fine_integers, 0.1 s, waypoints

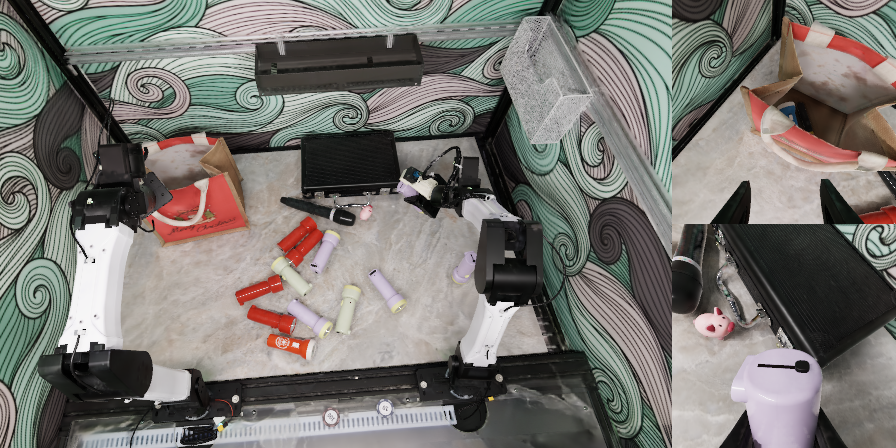R 480 -259 91, 55 57 -62, 82 -52 24, 35. L 380 358 302, 60 29 -75, 55 -82 13, 46. Camera -111 -27 979, 50 -2 -87, -7 -100 -2
47999,-25853,9136,-22452,-14025,-12542,3538,37959,35836,30189,-27120,-8994,-10737,4622

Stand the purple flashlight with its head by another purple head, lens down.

51640,-28343,11838,-21310,-11471,-15496,0,37936,35767,30176,-27152,-8988,-10774,4686
